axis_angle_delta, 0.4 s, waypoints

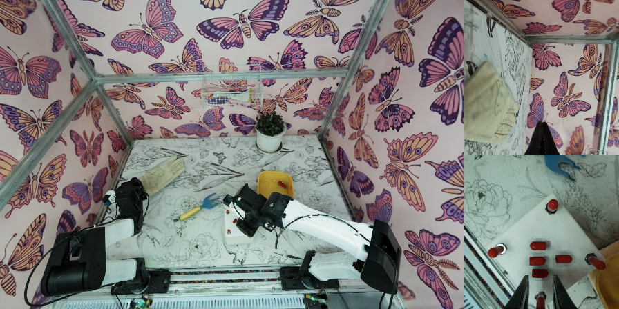R 160 -73 143, 22 31 -92, 81 -58 0, 25. L 360 383 153, 91 35 -22, 21 8 97, 0. Camera -134 -38 874, 65 0 -76, -2 -100 -2

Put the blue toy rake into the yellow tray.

right position: 2.3 4.5 3.8; rotation: -0.22 0.02 0.97 14.1; gripper: 4.0
